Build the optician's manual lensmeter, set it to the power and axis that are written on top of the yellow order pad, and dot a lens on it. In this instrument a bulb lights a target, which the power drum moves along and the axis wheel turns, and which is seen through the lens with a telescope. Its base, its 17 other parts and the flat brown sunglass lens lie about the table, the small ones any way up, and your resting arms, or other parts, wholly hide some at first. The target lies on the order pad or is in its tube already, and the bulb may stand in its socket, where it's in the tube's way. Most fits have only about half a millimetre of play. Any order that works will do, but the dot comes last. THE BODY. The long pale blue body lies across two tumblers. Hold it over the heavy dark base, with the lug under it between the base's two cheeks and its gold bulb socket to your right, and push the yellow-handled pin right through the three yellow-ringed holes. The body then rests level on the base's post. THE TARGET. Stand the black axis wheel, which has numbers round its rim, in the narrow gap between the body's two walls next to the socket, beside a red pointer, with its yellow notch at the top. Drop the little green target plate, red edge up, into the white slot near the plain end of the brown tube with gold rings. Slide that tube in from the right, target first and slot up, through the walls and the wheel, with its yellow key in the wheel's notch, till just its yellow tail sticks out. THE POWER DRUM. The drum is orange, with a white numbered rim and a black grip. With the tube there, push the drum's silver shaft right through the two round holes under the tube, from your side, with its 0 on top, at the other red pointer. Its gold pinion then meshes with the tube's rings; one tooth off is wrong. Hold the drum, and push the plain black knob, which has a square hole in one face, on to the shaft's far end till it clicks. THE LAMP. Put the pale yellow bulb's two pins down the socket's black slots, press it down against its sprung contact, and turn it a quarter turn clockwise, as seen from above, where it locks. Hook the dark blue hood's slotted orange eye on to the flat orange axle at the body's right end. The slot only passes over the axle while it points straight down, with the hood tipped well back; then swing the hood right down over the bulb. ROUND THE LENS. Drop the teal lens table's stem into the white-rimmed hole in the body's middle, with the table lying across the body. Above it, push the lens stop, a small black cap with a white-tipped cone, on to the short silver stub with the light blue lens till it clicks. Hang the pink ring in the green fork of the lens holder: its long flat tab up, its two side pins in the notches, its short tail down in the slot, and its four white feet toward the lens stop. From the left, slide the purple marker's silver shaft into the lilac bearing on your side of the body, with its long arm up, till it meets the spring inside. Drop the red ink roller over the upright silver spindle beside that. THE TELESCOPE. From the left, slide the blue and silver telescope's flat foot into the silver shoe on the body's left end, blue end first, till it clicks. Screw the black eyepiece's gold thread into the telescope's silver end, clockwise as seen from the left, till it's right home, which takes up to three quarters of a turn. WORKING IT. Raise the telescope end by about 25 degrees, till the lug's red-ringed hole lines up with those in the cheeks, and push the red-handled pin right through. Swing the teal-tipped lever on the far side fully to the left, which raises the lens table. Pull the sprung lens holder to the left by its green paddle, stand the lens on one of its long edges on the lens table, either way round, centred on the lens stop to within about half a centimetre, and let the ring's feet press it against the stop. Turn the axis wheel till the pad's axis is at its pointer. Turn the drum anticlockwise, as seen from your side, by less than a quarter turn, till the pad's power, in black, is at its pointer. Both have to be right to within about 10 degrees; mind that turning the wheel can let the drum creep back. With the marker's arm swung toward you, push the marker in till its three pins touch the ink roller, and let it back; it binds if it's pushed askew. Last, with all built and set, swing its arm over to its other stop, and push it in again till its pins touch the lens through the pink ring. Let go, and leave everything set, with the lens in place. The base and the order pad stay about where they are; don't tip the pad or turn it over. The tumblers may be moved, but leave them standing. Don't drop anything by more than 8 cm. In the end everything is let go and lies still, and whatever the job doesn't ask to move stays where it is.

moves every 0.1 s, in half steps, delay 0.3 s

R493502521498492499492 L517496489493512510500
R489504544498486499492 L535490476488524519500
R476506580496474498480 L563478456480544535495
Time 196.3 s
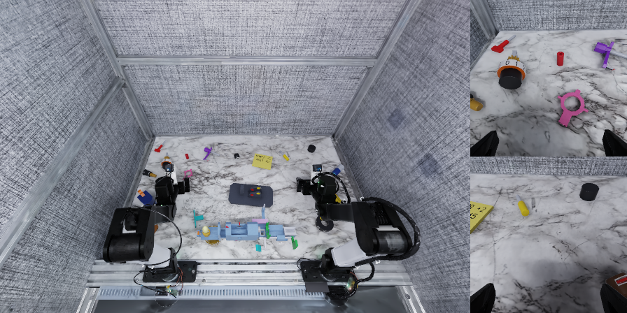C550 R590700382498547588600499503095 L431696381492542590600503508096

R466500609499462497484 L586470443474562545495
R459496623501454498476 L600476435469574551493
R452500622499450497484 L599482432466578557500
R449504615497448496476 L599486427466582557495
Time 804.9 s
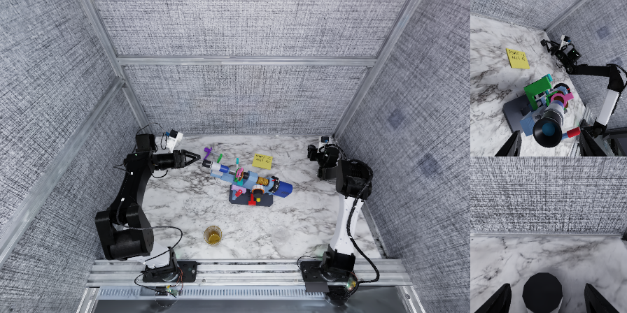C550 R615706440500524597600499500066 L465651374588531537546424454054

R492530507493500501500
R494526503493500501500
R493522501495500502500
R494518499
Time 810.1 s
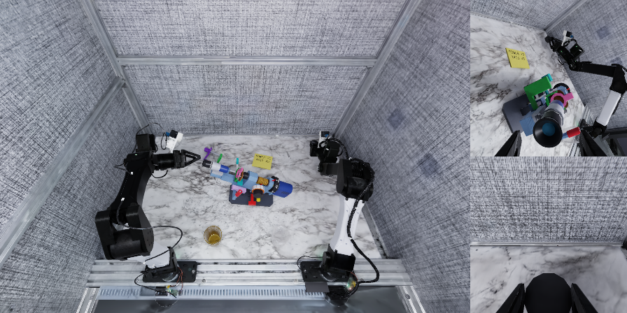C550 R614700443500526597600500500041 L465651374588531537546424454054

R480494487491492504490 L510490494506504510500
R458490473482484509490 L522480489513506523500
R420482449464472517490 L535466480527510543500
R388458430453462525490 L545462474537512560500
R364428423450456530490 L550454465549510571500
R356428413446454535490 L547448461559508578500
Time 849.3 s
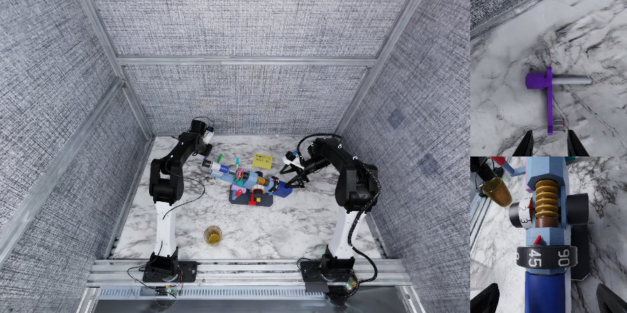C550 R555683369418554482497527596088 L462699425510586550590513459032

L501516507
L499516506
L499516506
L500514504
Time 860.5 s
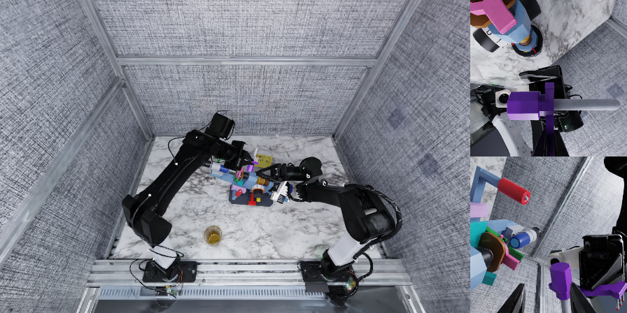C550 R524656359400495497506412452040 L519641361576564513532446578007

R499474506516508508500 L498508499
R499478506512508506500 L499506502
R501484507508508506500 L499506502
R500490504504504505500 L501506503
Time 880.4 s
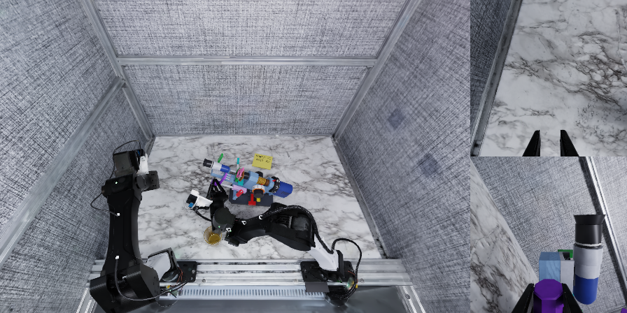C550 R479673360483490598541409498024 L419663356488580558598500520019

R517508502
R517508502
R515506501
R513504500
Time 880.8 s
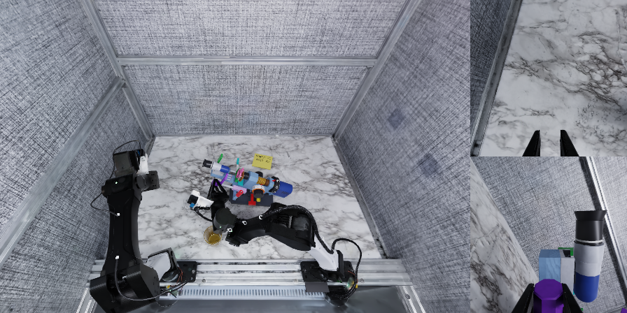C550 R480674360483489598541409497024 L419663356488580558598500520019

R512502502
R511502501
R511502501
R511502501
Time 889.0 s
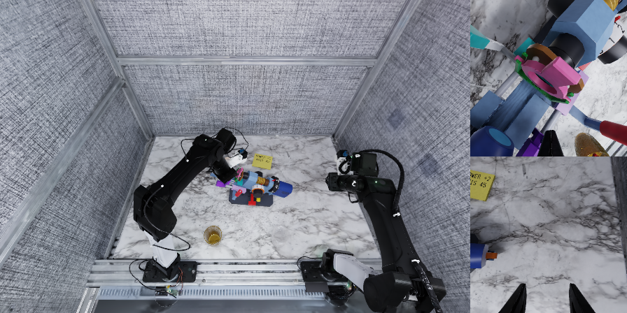C550 R598665357501580560600500498038 L496671360526596510560492420000

L491490477504496500500
L492486485505496498500
L491484486507496499500
L490484486507496499500
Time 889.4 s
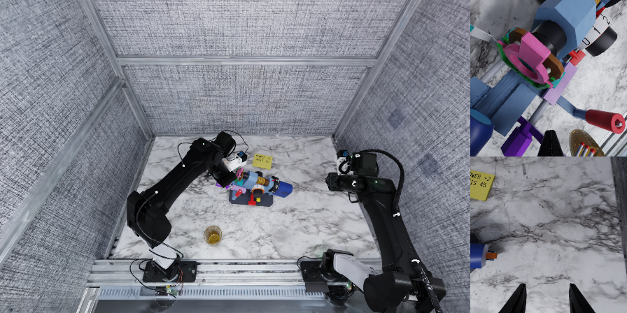C550 R598665357501580560600500498038 L496670356527596510560492420000

L489488483507496499500
L490486488507496499500
L492484494507496499500
L493482496505496498500
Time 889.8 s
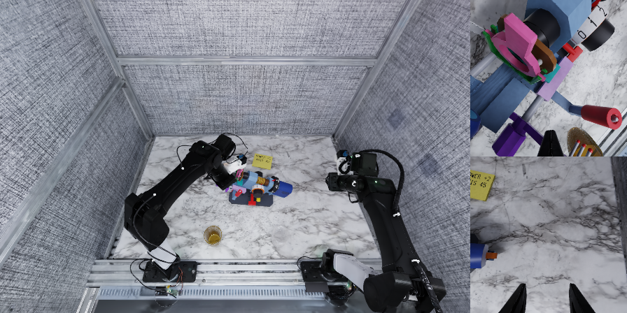C550 R598665357501580560600500498038 L496671353527596510560492420000

L493484496504496500500
L493484496504496500500
L493484496504496500500
L493486496504496500500
L495488497
L496496498
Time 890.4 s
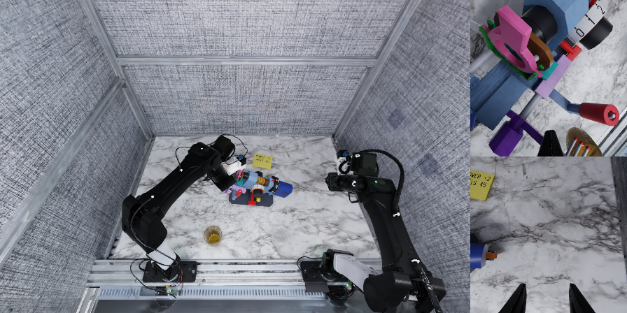C550 R598665357501580560600500498038 L495671353528595511560492420000

hold
L498504499
L499504497
hold
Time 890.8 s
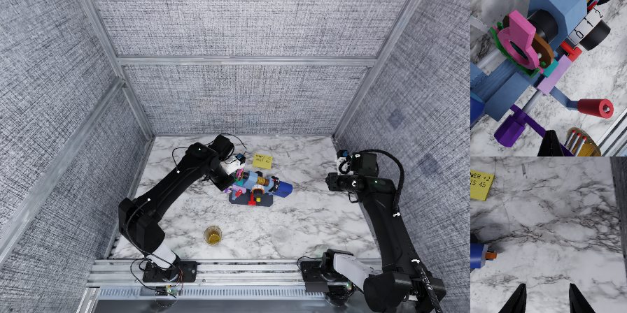C550 R598665357501580560600500498038 L495669353528595514561494421000

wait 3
L491480504503496495500
L482456509507492490500
L466458518522476471500
L455462526537462451500
L456478533546458443500
L473480547552462439500
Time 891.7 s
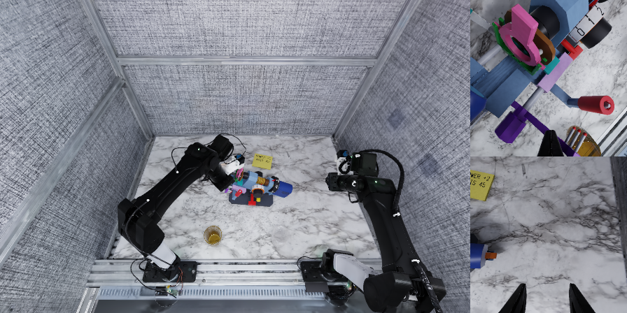C550 R598665357501580560600500498038 L493668352528595515563494422000

L497480562548472446500
L506482562545480453500
L513476557537488463500
L512474547534492470500
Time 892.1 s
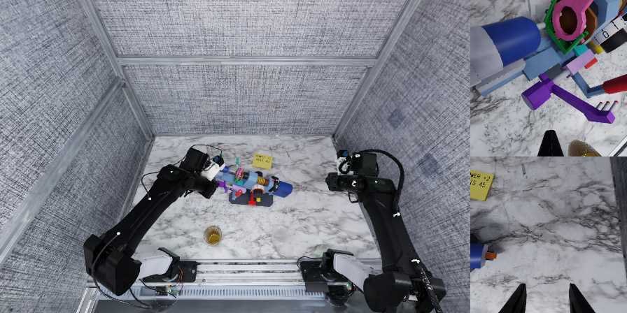C550 R598665357501580560600500498038 L482670351540584537577491437000

L510470541529494475500
L509472534526496480500
L509474530523498483500
L508474527521498486500
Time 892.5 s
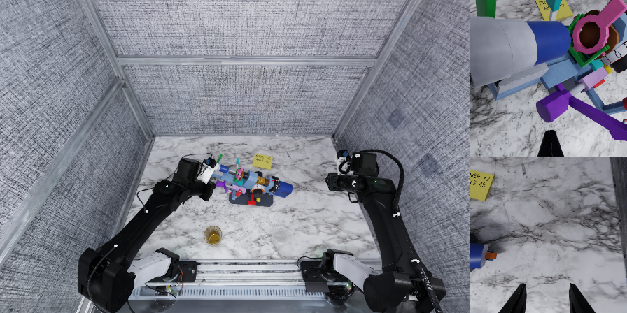C550 R598665357501580560600500498038 L481673355547573549581487442000

L507476526518500487500
L506476523518500487500
L504478522518500487500
L505478521517500489500
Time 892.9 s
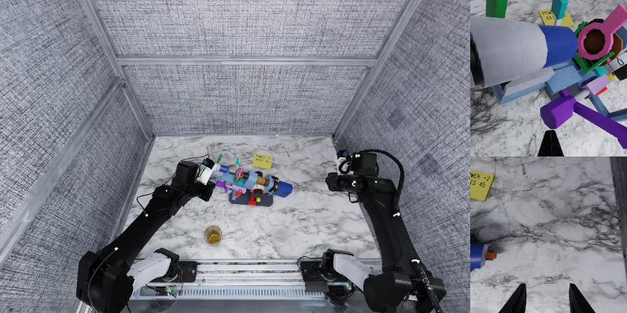C550 R598665357501580560600500498038 L481674356549569554581486443000

L507478522517500489500
L506478523517500489500
L505478521517500489500
L505478521517498489500
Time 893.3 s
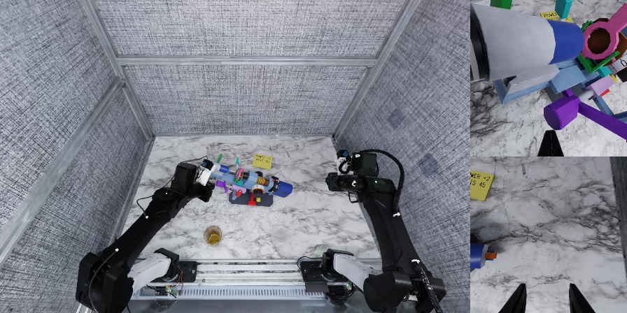C550 R598665357501580560600500498038 L480675357550567556582486444000

L505476521517500489500
L505476521517500489500
L505474521516500490500
L506472519516500490500
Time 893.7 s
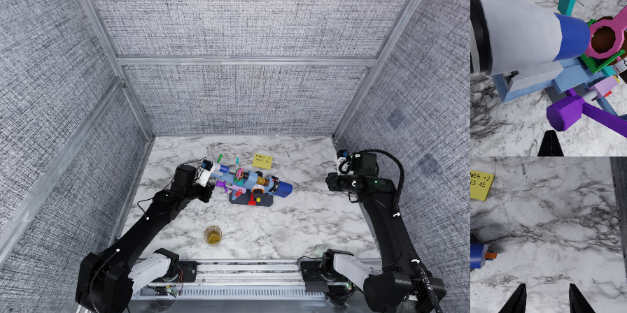C550 R598665357501580560600500498038 L480677357550565557582485445000

L508468520515502492500
L506470519515502492500
L506470519514502491500
L505474516513502493500
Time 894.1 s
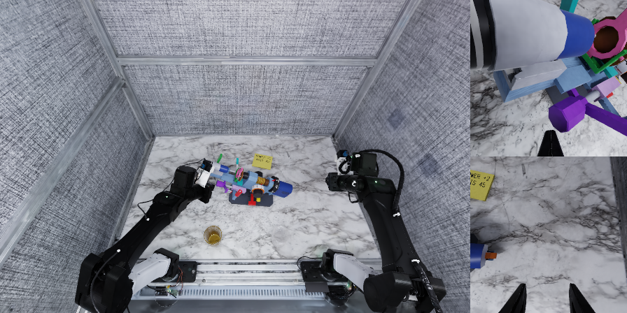C550 R598665357501580560600500498038 L480677357550564558582485445000

L506480510509502496500
L504488505505502498500
L503494504
L502496501
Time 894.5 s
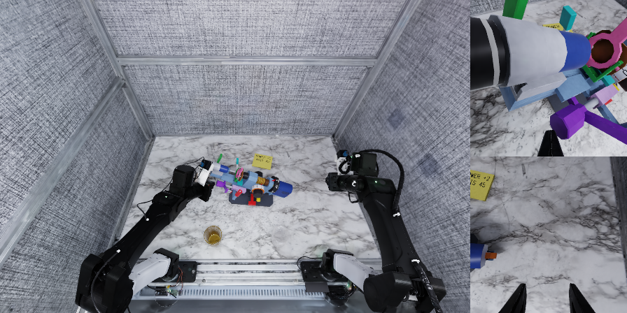C550 R598665357501580560600500498038 L480675359552560561582485445000

hold
hold
hold
L507502499
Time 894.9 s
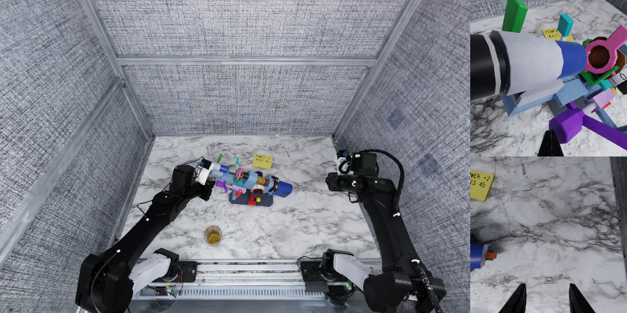C550 R598665357501580560600500498038 L481674360553558562581485444000

L514504498
L519506499
L521510499
L517514502
L520518501
L517524498496498500500
L517526498493498501500
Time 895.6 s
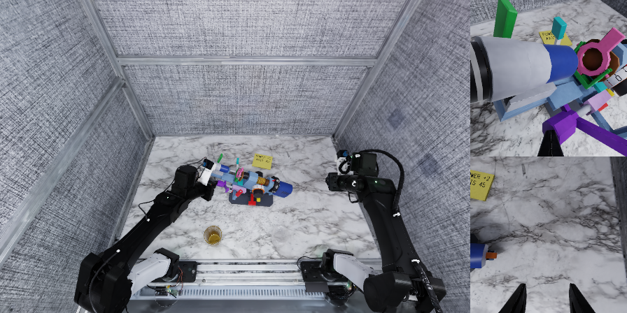C550 R598665357501580560600500498038 L483673360554557562581487443000

L515526497494498499500
L515526497493498501500
L513524496493498501500
L511524497495498502500
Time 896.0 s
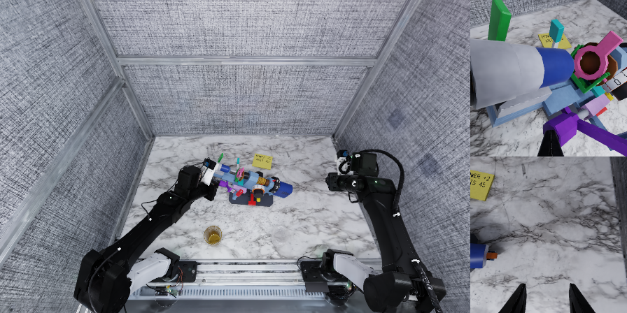C550 R598665357501580560600500498038 L485673360553556563581487443000

L506522497
L504520497
L504522497
L504522497
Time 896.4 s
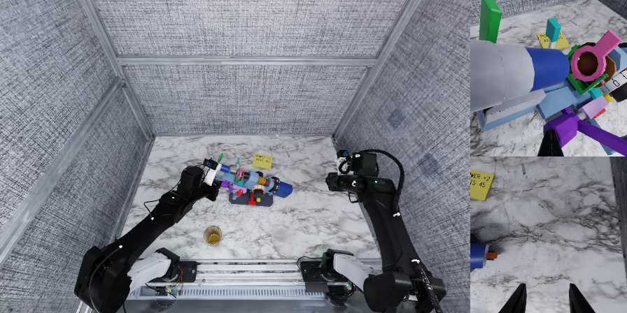C550 R598665357501580560600500498038 L487674360553557563581487444000

L503520495
L501516494
L501512494
L500508496
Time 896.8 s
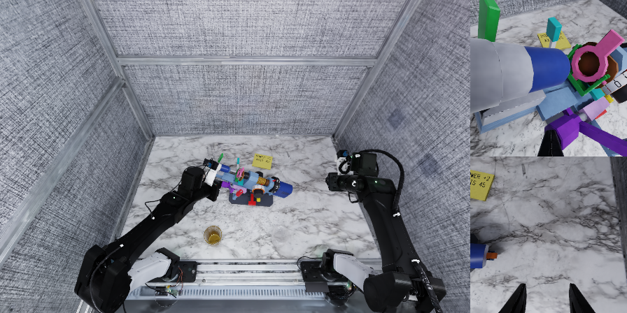C550 R598665357501580560600500498038 L487675360553557564582487444000

L502506496
L500506496
L500506496
L502506496
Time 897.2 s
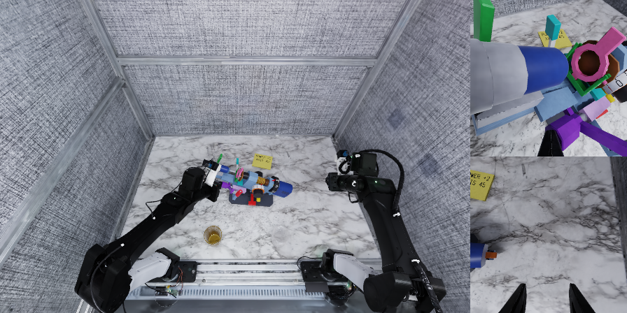C550 R598665357501580560600500498038 L487676360552557564582486445000

L502506496
L502506496
L502506496
L502506496
L502504496
L502506496
L503506495
L505506494
L506508492
L507508490496502500500
L507508490
L507508490
L507508490
L507508490
L507508490
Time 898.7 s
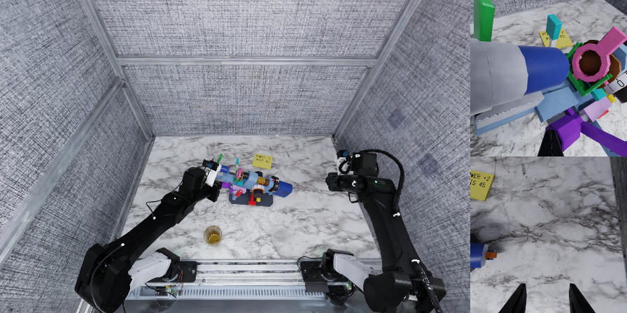C550 R598665357501580560600500498038 L487676360551557564583487445000

L507508490
L507508490
L507508490
L507508490
L507508490
L507508490
L507508490
L507508490
L493502492
L480496494
L469492495
L461482498
L455462490
L453442482512498499500
L480444478516498499500
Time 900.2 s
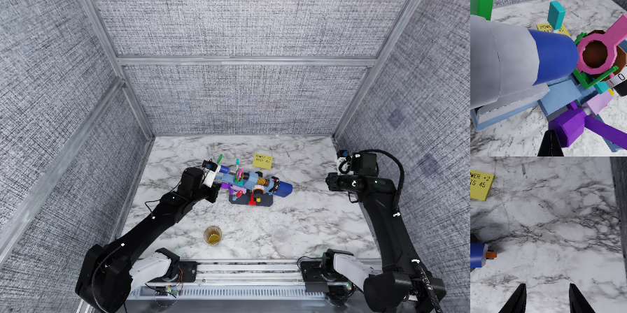C550 R598665357501580560600500498038 L486678359553561559582483445000

L507458479515496501500
L517478489512494502500
L511490497510490503500
L502490505511484501500
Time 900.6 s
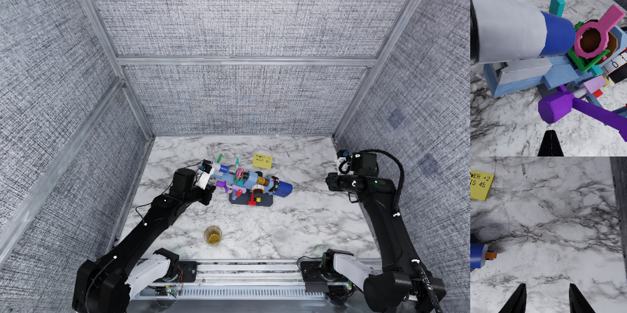C550 R598665357501580560600500498038 L482676354555561557580482443000

L503484511514482498500
L504478513517484498500
L497470523520482497500
L495462527521482495500
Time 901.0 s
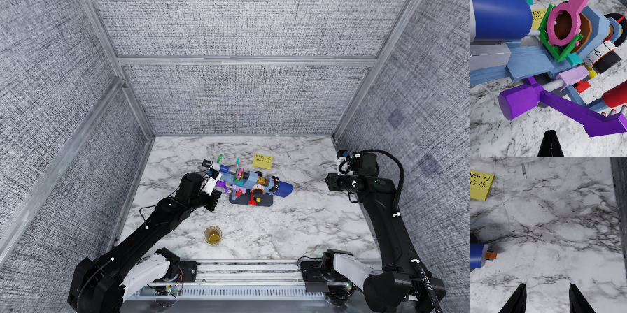C550 R598665357501580560600500498038 L488679349556564553578482440000

L497462528521484495500
L500464525521484495500
L495464527519484494500
L495464527519484494500
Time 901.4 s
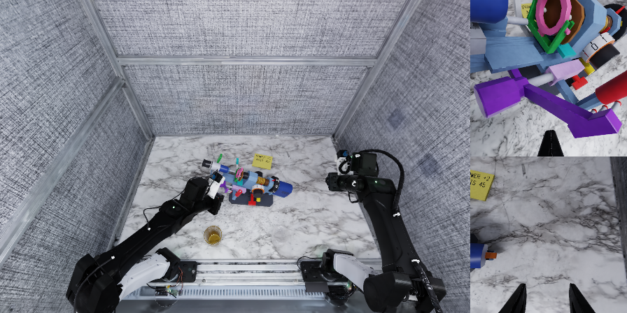C550 R598665357501580560600500498038 L490681346555565553579483441000

L497466528519484494500
L499466524519486494500
L495466527519486494500
L491464531519486494500
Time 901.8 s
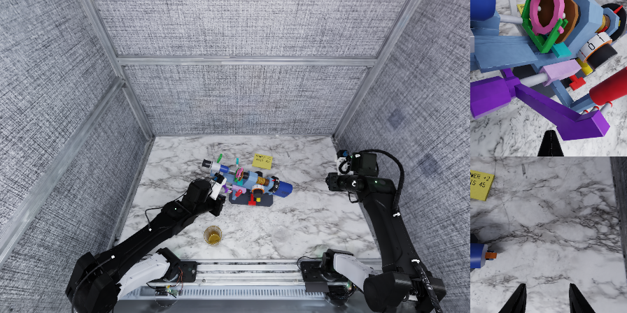C550 R598665357501580560600500498038 L492681346554565554579483441000

L488462532519486494500
L491462531517486493500
L489462530517486493500
L491466527516488495500
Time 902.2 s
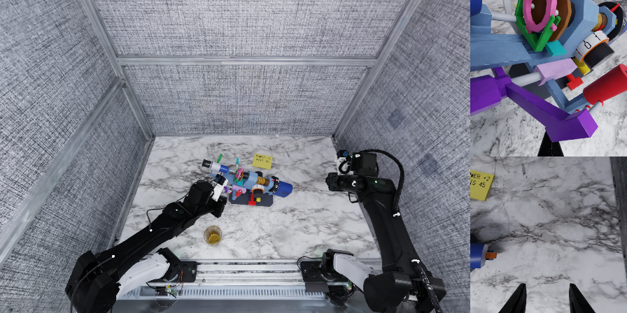C550 R598665357501580560600500498038 L493682345554564554579483441000

L493472519512492495500
L496480512508496497500
L496490507
L498494504
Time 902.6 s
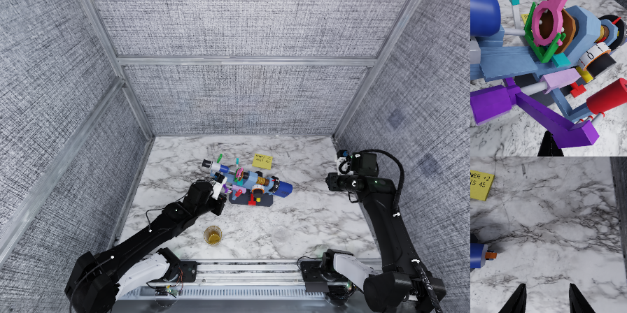C550 R598665357501580560600500498038 L492679347553560559581485443000

L499496502
L503496499
L503496499
L503496499
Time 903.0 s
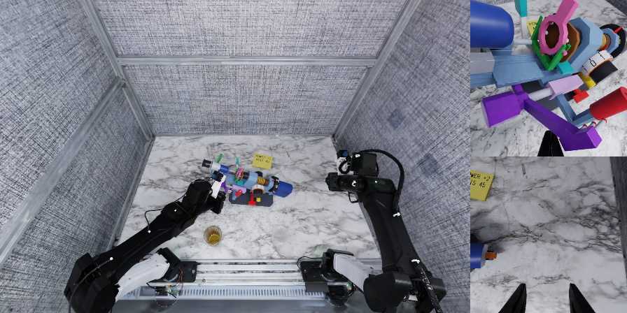C550 R598665357501580560600500498038 L492678349553559562582485444000

L503496499
L503496499
hold
hold
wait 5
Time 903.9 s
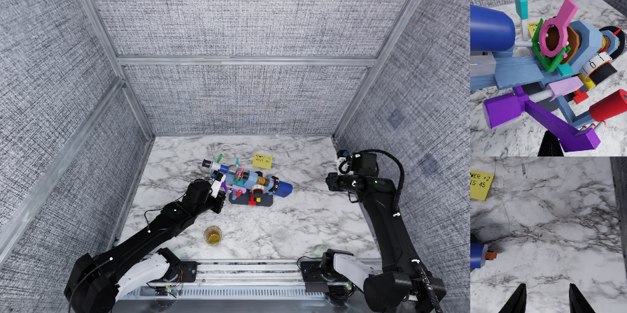C550 R598665357501580560600500498038 L492677349553558562582485444000

L502490510
L505478521
L511472531
L513476532
L512490533
L508498531
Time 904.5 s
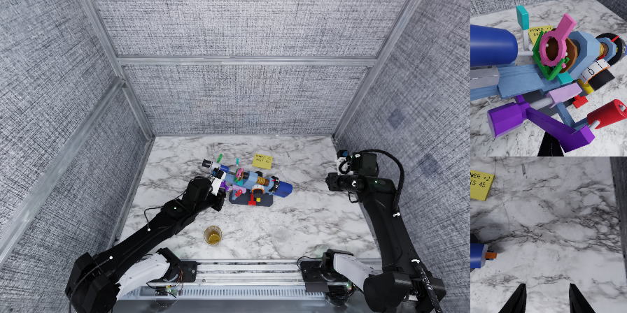C550 R598665357501580560600500498038 L492673351553557563582486444000

L506504523
L504510518
L503512515
L502514517
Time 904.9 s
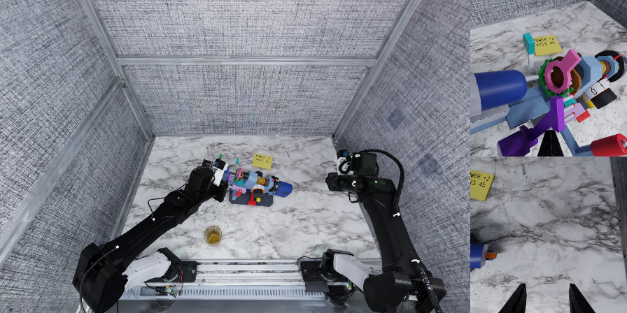C550 R598665357501580560600500498038 L494669357552557564582486445000

L504510518
L504508518
L504506518
L503506520
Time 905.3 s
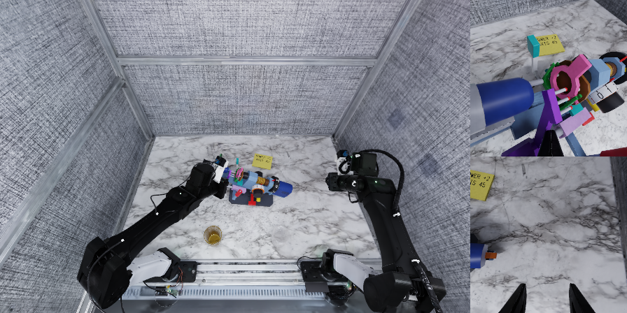C550 R598665357501580560600500498038 L494670360552559563582486445000

L505502516
L507500513
L508498506
L506498505
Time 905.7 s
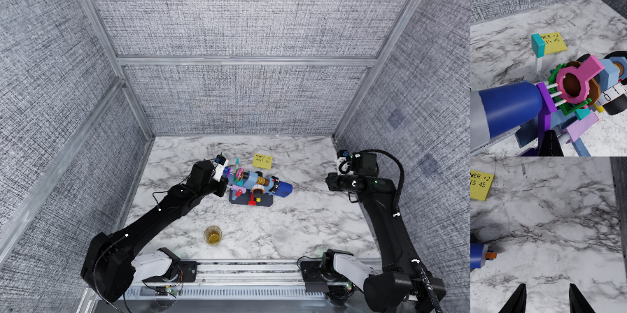C550 R598665357501580560600500498038 L494672362551560562582486445000

L506500505
L506500505
L504500505
hold
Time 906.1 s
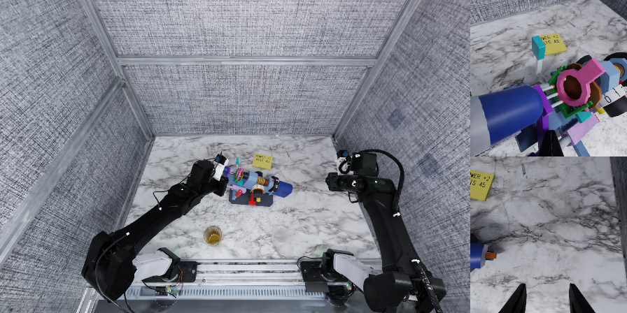C550 R598665357501580560600500498038 L494672363552559562582486445000

hold
hold
hold
hold
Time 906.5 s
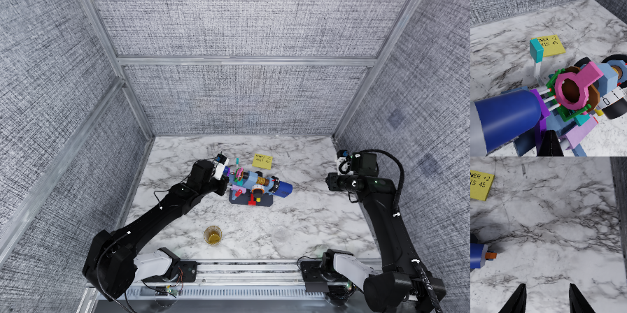C550 R598665357501580560600500498038 L495671363553558562581485444000

L488486485
L476472467
L453466469
L440466473
L451486481
L463512481494504503500
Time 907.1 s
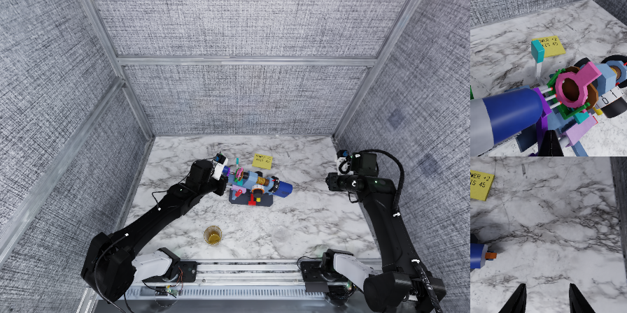C550 R598665357501580560600500498038 L493669362553557562582485444000

L472526481494506503500
L476526481494506503500
L479536480492506503500
L489542478492506503500
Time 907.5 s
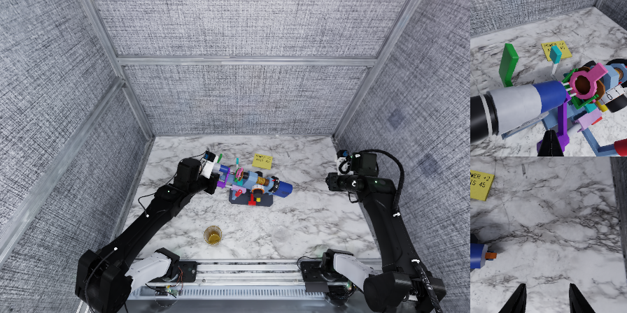C550 R598665357501580560600500498038 L485665362552556565583486446000

L491540477492506503500
L495534479495504502500
L497526485
L496526487
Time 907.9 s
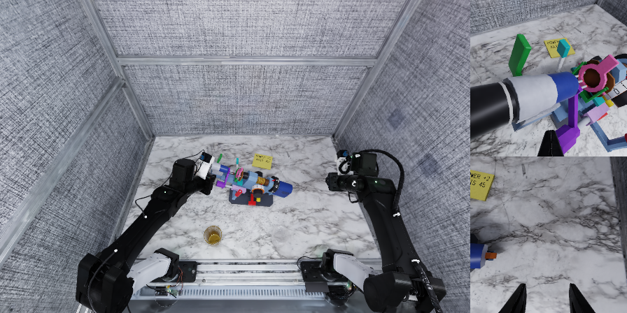C550 R598665357501580560600500498038 L482667362552557564582486445000

L495526488
L495526488
L495524488
L498520487
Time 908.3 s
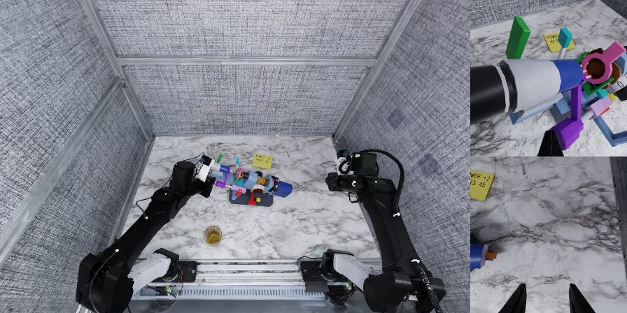C550 R598665357501580560600500498038 L481670361552558563582486445000

L499512488
L501510489
L499510488
L500512487
